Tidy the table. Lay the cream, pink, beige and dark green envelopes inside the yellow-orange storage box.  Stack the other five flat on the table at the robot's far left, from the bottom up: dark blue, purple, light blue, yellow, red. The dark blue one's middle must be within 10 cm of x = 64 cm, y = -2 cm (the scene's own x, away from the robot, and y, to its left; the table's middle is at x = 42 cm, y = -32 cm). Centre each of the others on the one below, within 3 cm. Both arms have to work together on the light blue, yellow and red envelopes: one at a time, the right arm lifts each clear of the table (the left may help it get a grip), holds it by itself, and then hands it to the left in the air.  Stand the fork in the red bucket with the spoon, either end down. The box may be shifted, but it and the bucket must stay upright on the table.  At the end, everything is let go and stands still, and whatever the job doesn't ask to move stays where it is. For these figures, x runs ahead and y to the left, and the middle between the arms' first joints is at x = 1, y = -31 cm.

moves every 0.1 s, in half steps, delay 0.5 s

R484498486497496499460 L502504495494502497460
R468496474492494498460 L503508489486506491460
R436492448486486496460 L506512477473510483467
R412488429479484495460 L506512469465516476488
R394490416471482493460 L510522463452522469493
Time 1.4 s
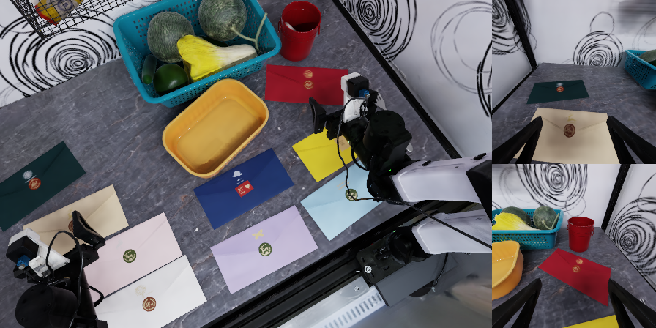C573 R547657340465524591593498536093 L406660265450525583585497553093

R390496411465484489475 L520544456441526461500
R394504407462486484492 L531562447432530457500
R399512404460488480500 L541566440430532453500
R401514403460488480500 L545558435432534452500
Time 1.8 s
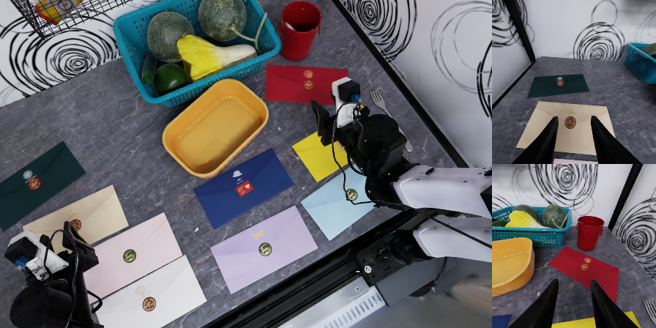C573 R539656334459527587590498544035 L406661263452533581586496552046

R399514404463488481500 L544552434432534452500
R399524404463486481500 L545550431432534452500
R399528404466486482500 L548546427434532451500
R398534405467484484500 L547540426436532452500
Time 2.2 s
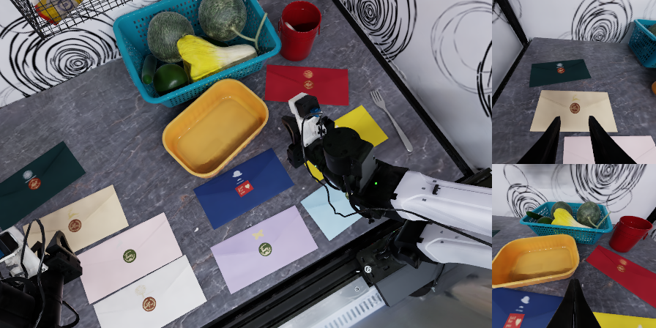C573 R519652321446536576582501558000 L404661259463554576588495547042

R392538403466484486500 L546532424436530452500
R389548401466480486500 L543526427442528454500
R387552397465480489500 L542518430444526457500
R386556395465478489500 L536512436454522465500
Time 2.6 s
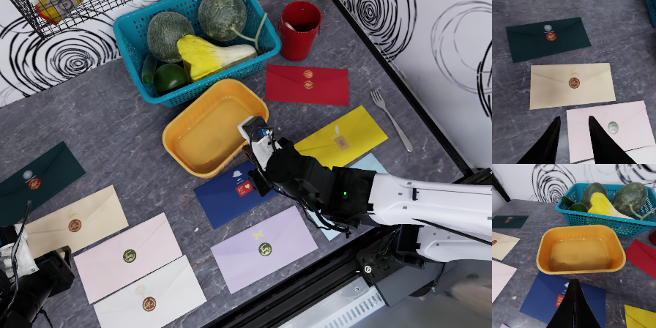C573 R496652302439554558572507569000 L406667251488583554592490537042

R385556394466476491500 L529504444463516472500
R382556393466476491500 L522498457476510481500
R381556391466474491500 L517494468485506488500
R391552397468476490500 L513492477491504491500
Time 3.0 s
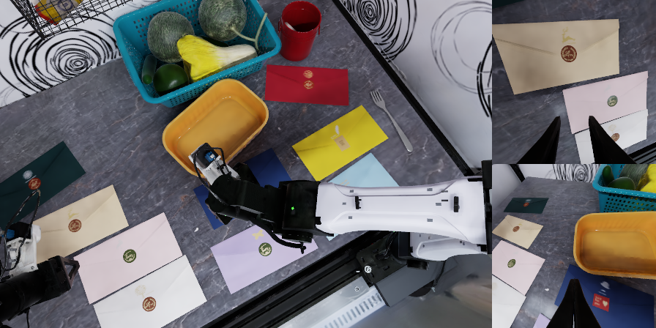C573 R477658287438567541564513576000 L409671243512595528593480529042

R402550400469476489500 L509492484492502493500
R431540421474482489500 L509492486494502492500
R451532438479486491500 L507492487494502494500
R482522462486492491500 L505494488495502496500
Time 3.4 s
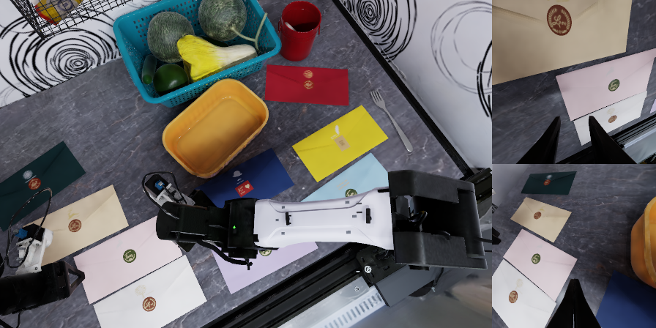C573 R457668271437574522554523581000 L411673239524596512593474526042

R495512478492496493500 L504498491
R501508486494498494500 L503498496
R499506489
R497504490
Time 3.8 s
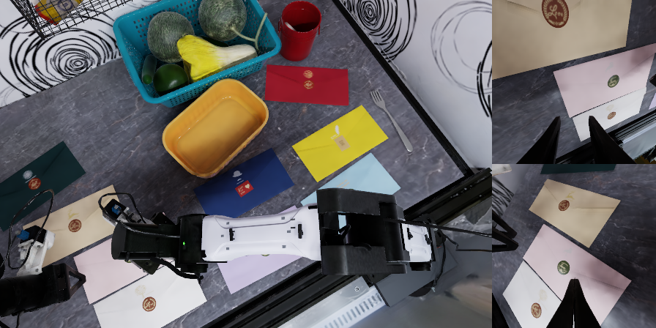C573 R440674259437577506546532583000 L412673237525596510593473526042

R498504492
R498506492
R499506494
R500504496
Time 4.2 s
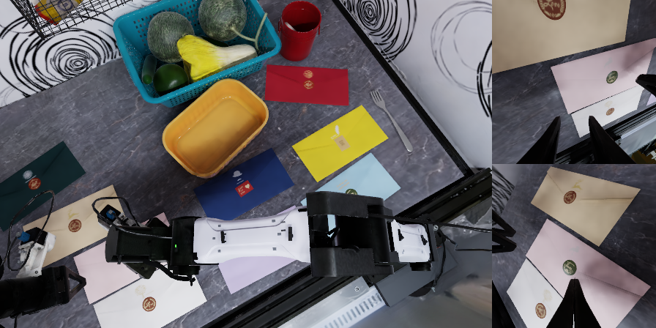C573 R439677256439579500544534583000 L412672236527596508593472525042

hold
hold
hold
hold
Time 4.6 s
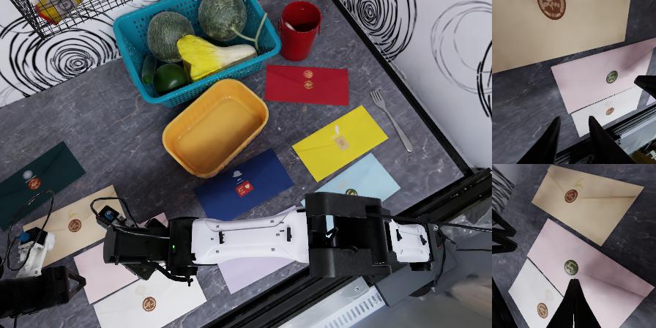C573 R438677255440580499544535583000 L412672236527596507593472525042

R486512503 L490518503
R472528503 L482534505500502500500
R477526503 L484544504
R490520503 L487546505
R497512504 L493538504
R496510505 L498536501
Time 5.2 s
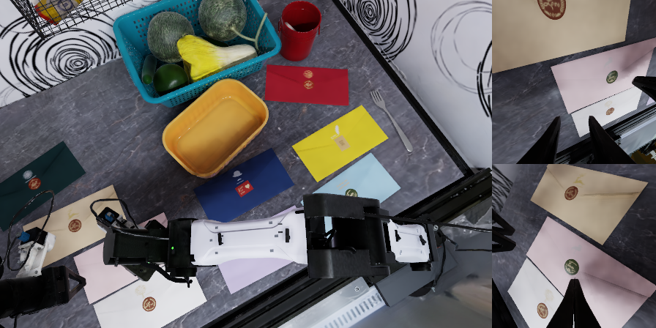C573 R438678254440580498544535582000 L412672236527596507593472525042

R496512505 L502534495
R496514505 L501534493498500501500
R522554504501500488500 L502524492
R550592505502502474500 L503518494
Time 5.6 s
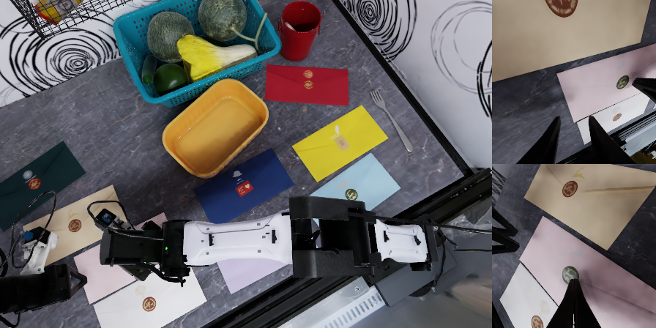C573 R435682254441581498545534582000 L410678237528596507592472525042

R550586505502502474500 L506510494
R550580505500500475500 L506510494
R550580505502500474500 L506510494
R550580505502500474500 L506510494
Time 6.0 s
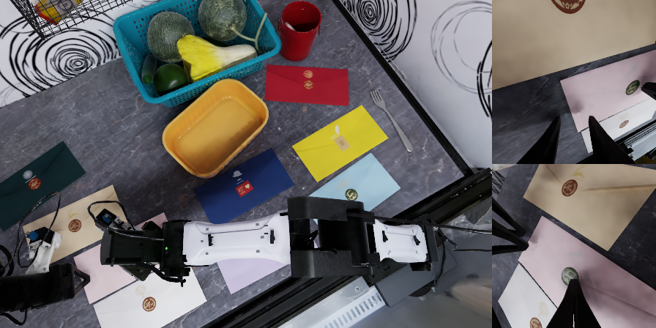C573 R435683254441581498545534582000 L410682237527596507593472525042

R550580505502500474500 L506510494
R550580505502500474500 L506510494
R550580505502500474500 L506510494
R550580505502500474500 L506510494
R550580505502500474500 L509510495
R550582505502500474500 L512508496
R550582505502500474500 L518508500
R550582505502500474500 L525508505
R550582505502500474500 L531508506
R550582505502500474500 L539508509
R550582505502500474500 L544508511
R550582505502500474500 L544508511
R550582505502500474500 L540508520508496498500
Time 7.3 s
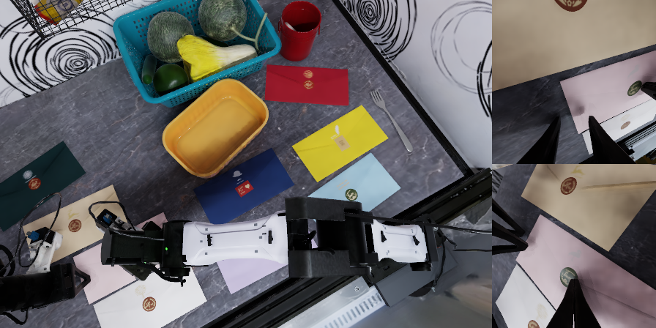C573 R435684254441581498545535582000 L410682237527596506593472525042

R550582505502500474500 L536506530517494498500
R550582505502500474500 L531504524533488503500
R550582505502500474500 L531502520548486504500
R552582504502500474500 L534498518560484502500
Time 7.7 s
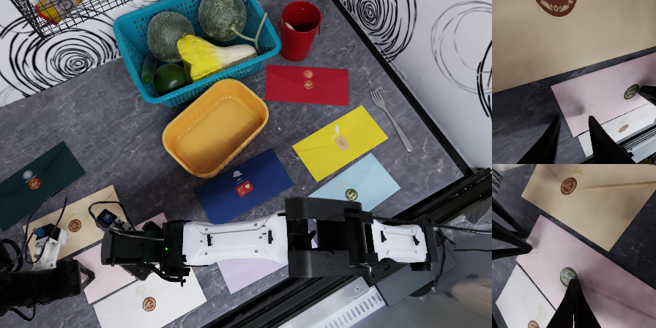C573 R435684254441581498545535582000 L412683238525597506593475525042

R552582504502500474500 L536492522566484497500
R550582505502500474500 L535490515562478492500
R552582504502500474500 L534488509555474489500
R552582504502500474500 L530480514543464482500
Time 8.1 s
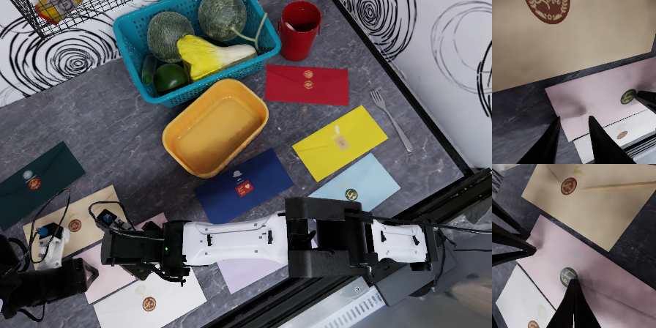C573 R435684254441581498545535582000 L413683240518598512594479527042

R552582504502500474500 L527474522533456478500
R552582504502500474500 L527466524525452475500
R553582506502500474500 L521460527525450475500
R552582504502500474500 L525460525523458479500
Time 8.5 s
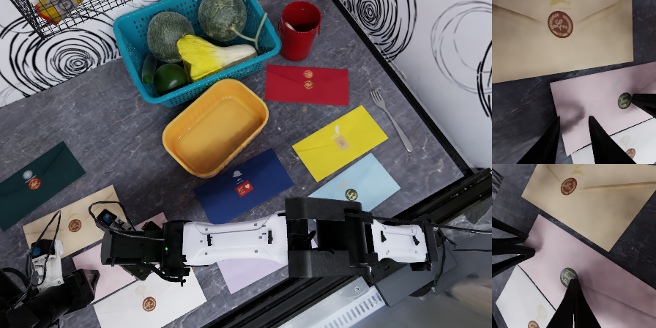C573 R435684254441580498545535582000 L414683239507591540593479531042

R552582504502500474500 L525468521519468481500
R552582504502500474500 L529472516513486486500
R552582504502500474500 L532476513511502490500
R552582504502500474500 L525476505508518494500
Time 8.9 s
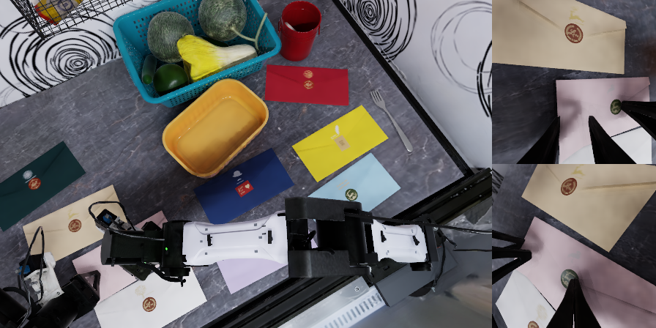C573 R435684254441580498545535582000 L416682239503586551584471546042

R552582504502500474500 L518474500508530494500
R552582504502500474500 L503470501508534498500
R552582504502500474500 L491474500508532498500
R552582504502500474500 L484488495509526500460
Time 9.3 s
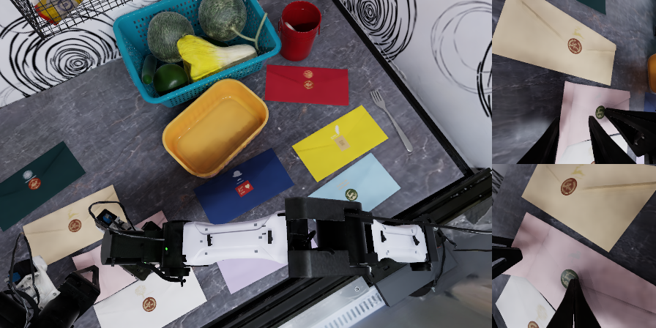C573 R435684254441580498545535582000 L418676242498582557572462558042

R552582504502500474500 L476500488509518500460
R552582504502500474500 L487498493509514500480
R553582506501502472500 L496490500508512502500
R528530510502502487500 L500480504506510503500
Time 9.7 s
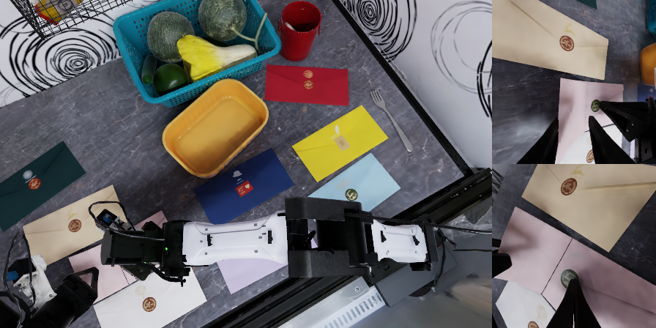C573 R435684254441580498545535582000 L418674241506582556576459551042

R503480510503502501500 L501478506506508503500
R513456511 L502480504506506503498
R526434511 L502484504506506503498
R526436511 L502486504506504503498
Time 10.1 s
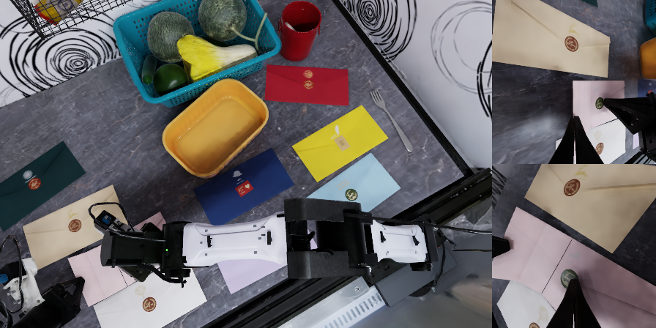C573 R434684253439579498544536583000 L415674238511582557577457546003

R517438511 L498486505507504505498
R499440512502502508500 L497484506507502505498
R495444512501502511500 L498484508507502505498
R490442512502502512500 L498486508507502505498
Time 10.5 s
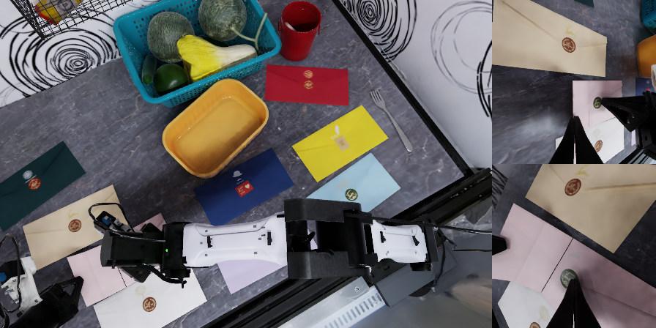C573 R435684253440580498544536583000 L415673239513582556578457545003

R489444508502502512500 L497490506506502503498
R489456506501502511500 L498494505
R493478504501500506500 L498496505
R495498503 L497498504
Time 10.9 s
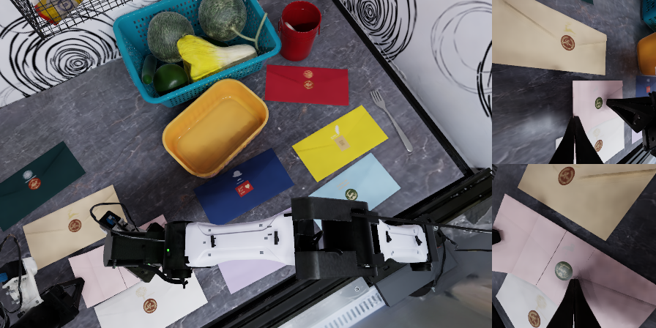C573 R439683253445583498546533583000 L415673238513582556579457544003

R496506502 L497498504
R496506502
R497506504
R496506502
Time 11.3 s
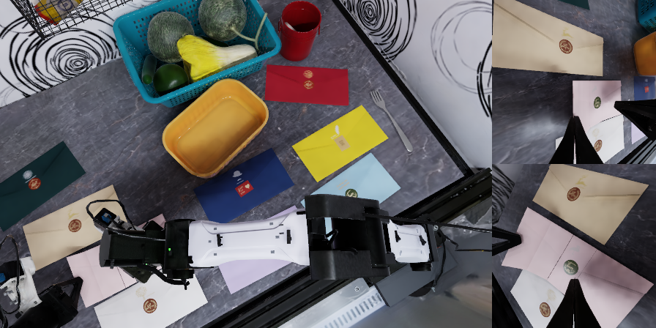C573 R438676254441580498545535583000 L415672239513581558580457542003

R498506501
R500506500
R500508500
R500508500
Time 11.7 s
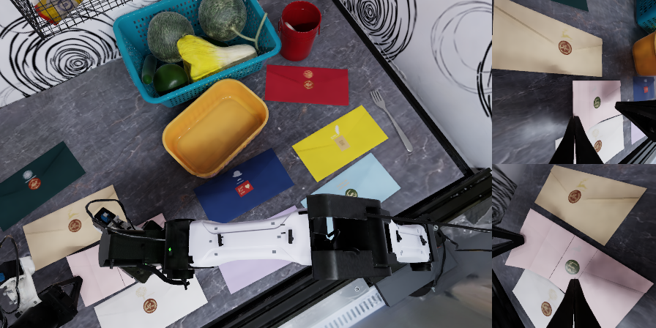C573 R438675254440580498544535583000 L415672239513580558580457542003

R501508502
R502508499
R502508499
R502508499
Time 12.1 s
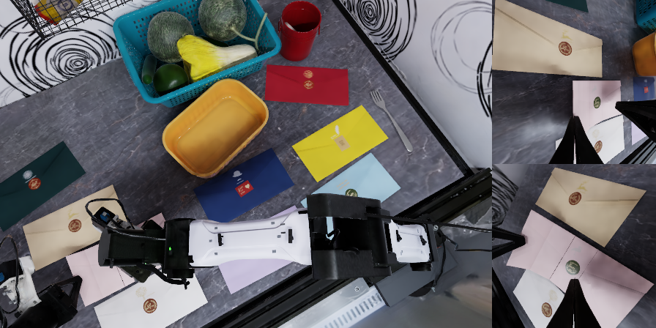C573 R437675254440580498544535583000 L415672239512580559580457542003

R502508499
R502508499
R502508499
R502506499
R502506499
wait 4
R523496506503498496506 L508482502503496494506
R545492512503498494500 L515464508509494486500
R586478525508494489500 L532428517519488472500
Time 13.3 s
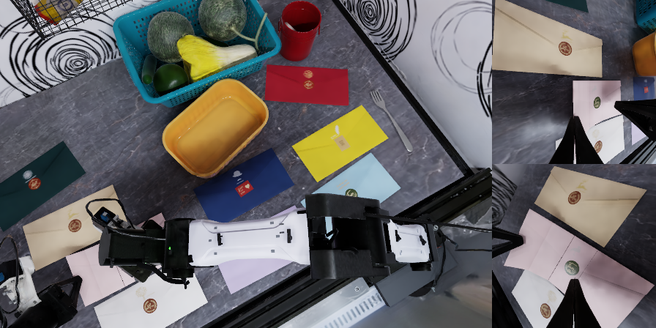C573 R437675254440580498544535583000 L415672239512580559580457542003

R606440534510492493500 L547400525526484459500
R624406541512488498500 L564378527530480446500
R631402542514486497500 L574366529534478437500
R641418541514484493500 L579360530535478429500
R648436540515482485500 L583360533535478425500
R657448539515482481500 L578364540533480426500
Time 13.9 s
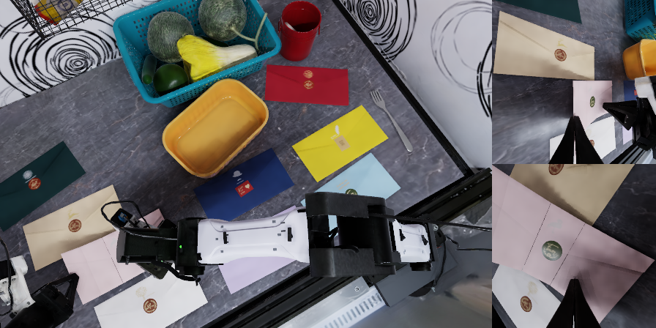C573 R448682256448585499546529584000 L416665241513576564577451542003

R660450537514482479500 L572370546533480430500
R664452536514482479500 L557400556525484444500
R665454535516480478500 L544430562517486455500
R659460531513482477500 L533466575506486465500
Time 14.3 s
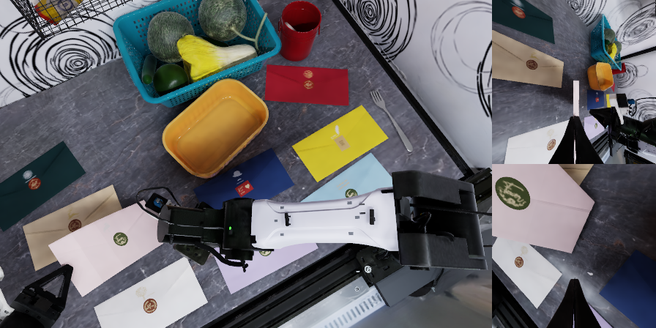C573 R469671263451587502542522588000 L424643246520558579559428537003

R650466527513482477500 L522488584503484476500
R621476520509484479500 L515500596500482487500
R596484510506486481500 L510506601499482494500
R562492501504490486500 L510506605500482500500
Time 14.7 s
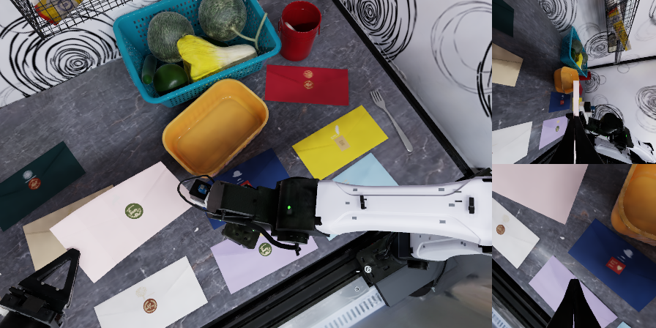C573 R493664271458591506538511592000 L436623252528536589536410526004

R541494496502492490500 L510492608505482504500
R527494495501496493500 L509480611510482506500
R520492496 L511478610510484506500
R516490496 L510482605510484506500
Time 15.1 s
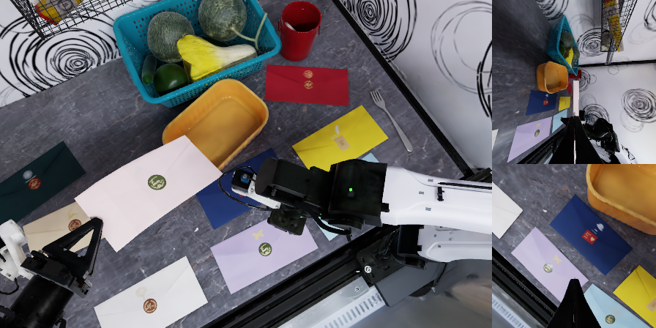C573 R512658276464593509533503594000 L445621264533533588524406526004

R514490497 L510486601509486504500
R512490496 L501486570509486504500
R508492498 L491488543508488502500
R502496499 L486486521508488502500
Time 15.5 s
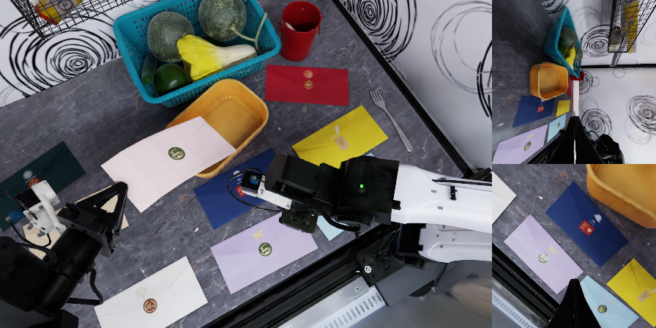C573 R516658277468594509529501596000 L451623279532536587524407530004

R500498500 L487488518508490502500
L489488517506492503500
R496498500 L492490515506494503500
R496498500 L493494513505496502500
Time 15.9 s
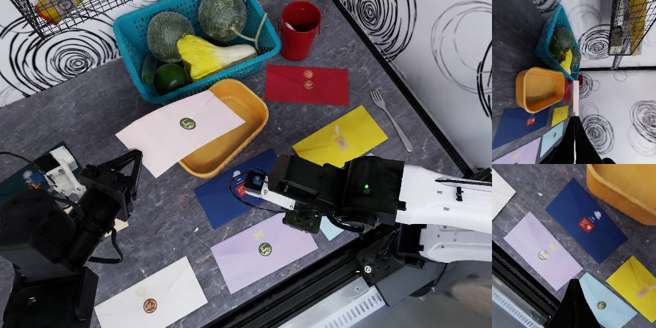C573 R518658276469595509529500596000 L455623291530536588524408530004

R496498500 L498498508
R496498502 L498502505
R496498502 L500502500
R496498500
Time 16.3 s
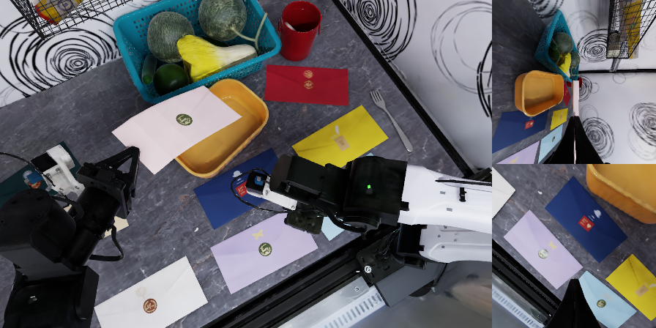C573 R519657276469595509529500596000 L454622292527535590524407529004

R496498500
R496498500
R496498502
R496498502
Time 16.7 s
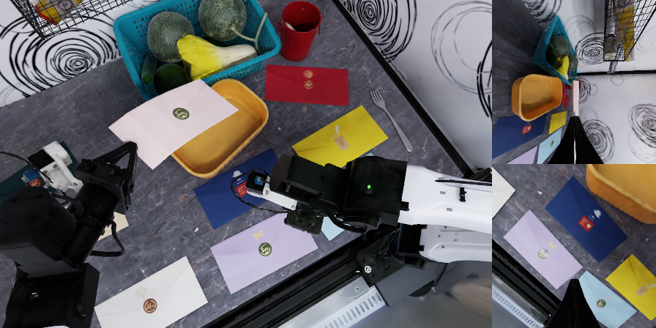C573 R519657276469595509529500596000 L454621294526533591524407527004

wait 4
L508538507482500514500
L515572515468502528500
L528602531457502539500
L531620538453502543500
L528626535452498546500
L521622532453498548500
L509610522455496547500
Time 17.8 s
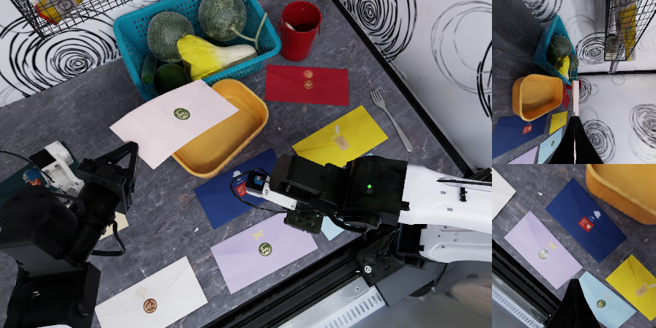C573 R518657276469595509529500596000 L455623294525536590526408529004

L501604515455496548500
L498602508456496546500
L498604505458496545500
L500594504463498538500
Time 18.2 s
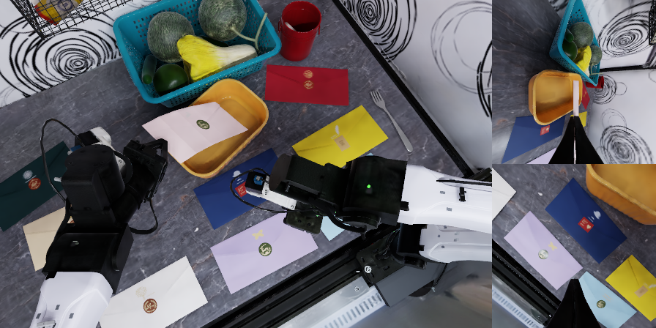C573 R518657276469595509529500596000 L463639302520558579543423546004

L503584505468498530500
L494550497481498519540
L488522490489498510540
L482506483481498519540
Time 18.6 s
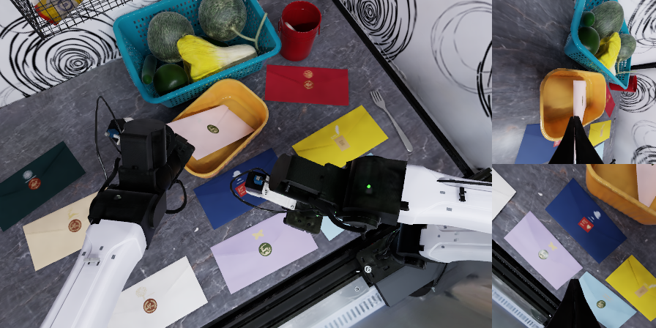C573 R518657276469595509529500596000 L467652307508573568555440558004

L481500481468498530540
L477502478458498540540
L477518465447500546524
L469542446439500551508
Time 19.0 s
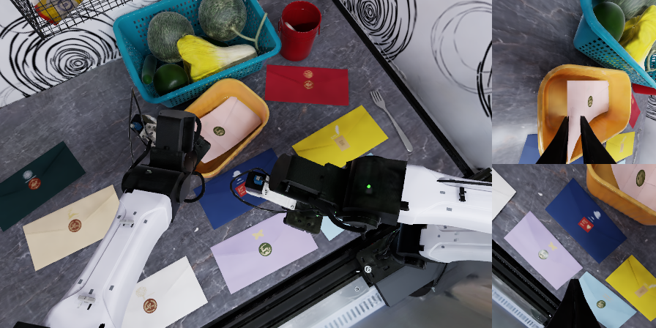C573 R518657276469595509529500596000 L470664311498581558562455565019

L463552438435500552500
L464556440447500541500
L466556444461500530500
L468570449472498519500
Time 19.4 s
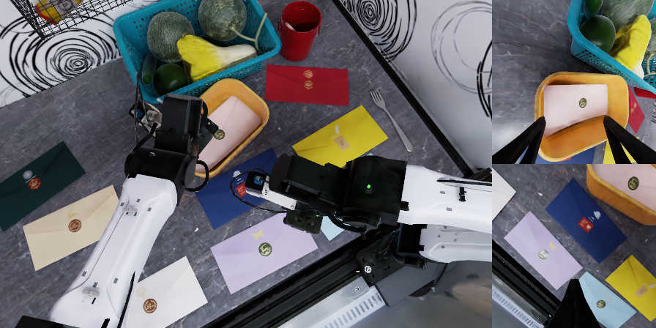C573 R518657276469595509529500596000 L470659314490584554565465567087

L475582461479500516500
L479596468481500512500
L482600478485500510500
L484580483489500510500
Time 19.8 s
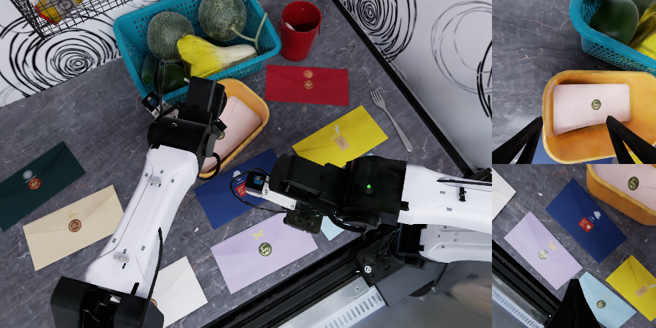C573 R518657276469595509529500596000 L470663312475589537569490572092

L484556486491500509500
L484528486491500509500
L484512486491500509500
L483478482489500508500
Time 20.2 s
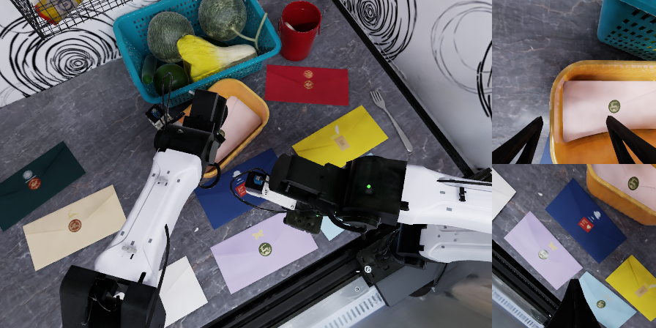C573 R518657276469595509529500596000 L468671309472591532569496572092

L483442480489500508500
L483408480489500508500
L480390475489500508500
L480418467487500509500
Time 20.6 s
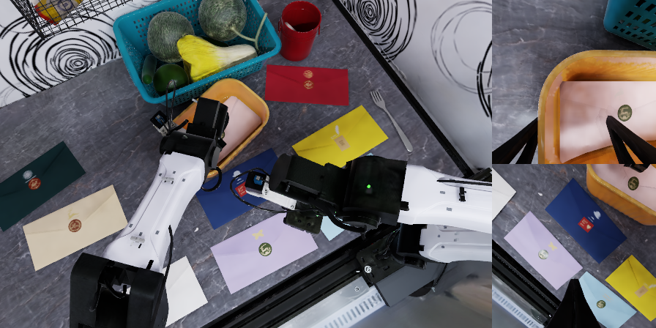C573 R518657276469595509529500596000 L468678309472591531569497572092

L479450461487500509500
L478478459485500510500
L480486466487500509500
L481486472489500508500
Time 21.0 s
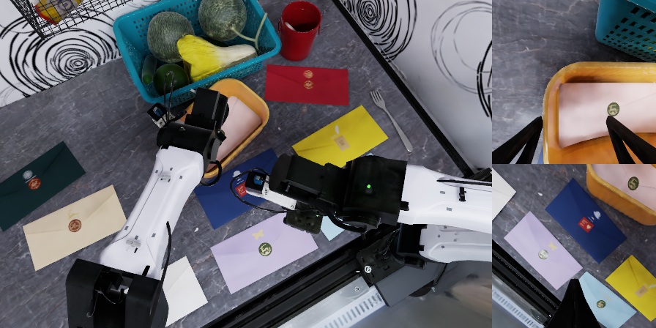C573 R518657276469595509529500596000 L468670311472590532569496572092

L482484475491500509500
L485484481495500507500
L489484488
L493486495
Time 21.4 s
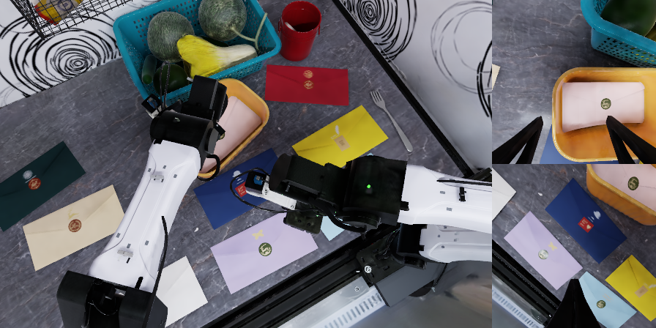C573 R518657276469595509529500596000 L468663310471591531569497572092

L496494497
L499504498
L502508499
L503508501
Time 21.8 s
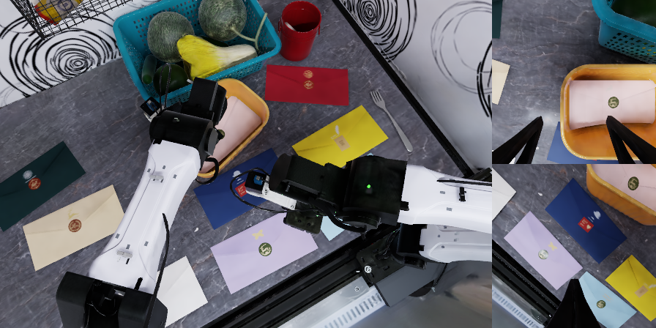C573 R518657276469595509529500596000 L467663307469591527569503572092

L501506502
L500506500
L500506500
L500506500
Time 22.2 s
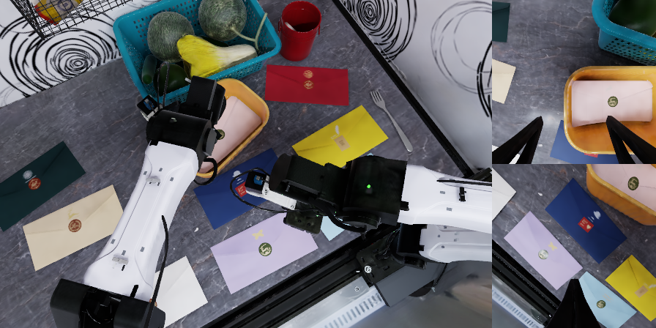C573 R518657276469595509529500596000 L466661306468591528569503572092

L501506502
L503506501
L503506501
L500506500
L500506500
L500506500
L502506499
L502506499
L500504500
L500504500
R500500500500500500490 L494492485496502497460
L489480470495506496460
L478458437492512489468
L468426418495516482489
R485504488497500504500 L454410400499520476494
R470508477495500507500 L448416389498522474500
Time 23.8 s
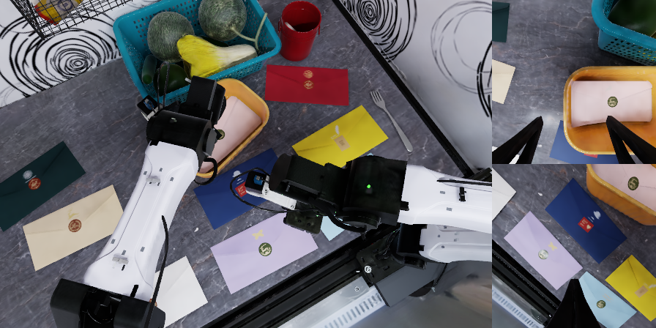C573 R518657276469595509529500596000 L466661306468591528569503572083

R437518454491500514500 L451454377494526472500
R411524434487502518500 L456486374489530470500
R384530417484504525500 L459518368488534468500
R367530412481506528500 L460530369489536467500
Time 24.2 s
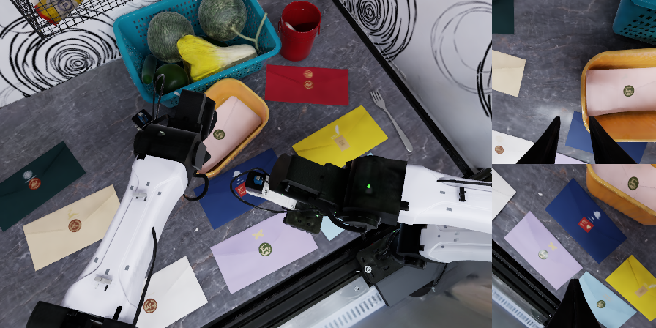C573 R518657276469595509529500596000 L462659295472593522573506568043

R355524409479508534500 L461536371492536468500
R348520409477510537500 L461534376497538468500
R347518407476510540500 L462536377497538468500
R347516404476510540500 L463538375497540468500
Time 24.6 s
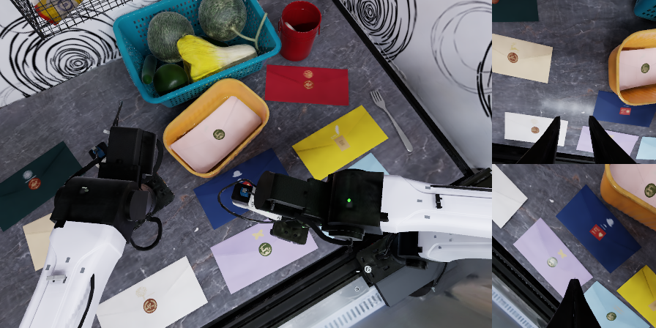C573 R510661270466594506527504596000 L451652274485597519579500562043

R347514402476508540500 L465540374496542466500
R347512402475508538500 L467540368496544466500
R359510409477508537500 L472536374497544468500
R371508414478508535500 L477532383498544470500
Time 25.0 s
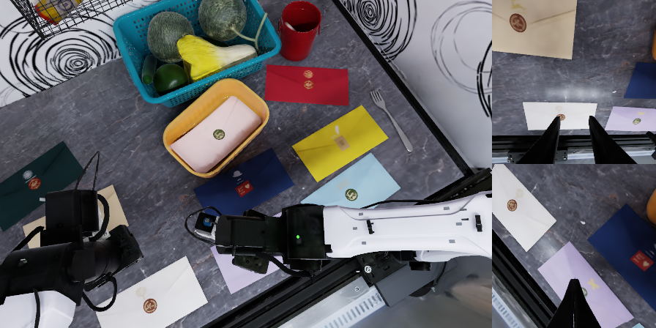C573 R491669256457590498527515595000 L441660249501599510585494553043

R403502432481506528500 L487522412500540475500
R425498447484504522500 L495516435499534478500
R455492470491504516500 L505508463501526484500
R474490480492502511500 L512500480501518488500
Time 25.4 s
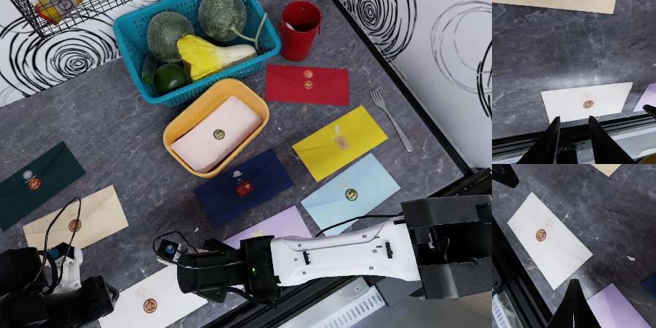C573 R472675243446584492526526593000 L432667230514599504588486546043

R487492484495502507500 L515496490502512490500
R493496486 L516496492500506491500
R493496486 L516496492500502491500
R493498486 L516496492499500489500
